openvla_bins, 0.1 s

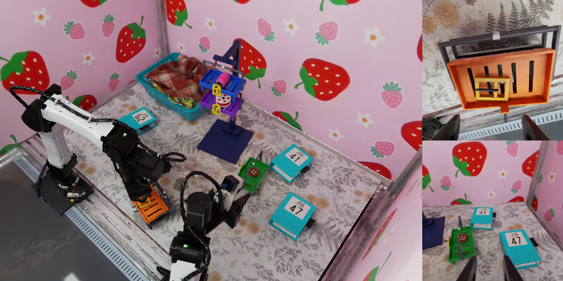R 87 147 924, 71 -41 57, 69 54 -48, 29. L -228 161 1054, 2 63 78, 46 69 -57, 66. Camera 1025, -1 -65 -76

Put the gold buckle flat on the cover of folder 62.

128 128 128 128 128 128 80 127 130 130 128 128 128 176
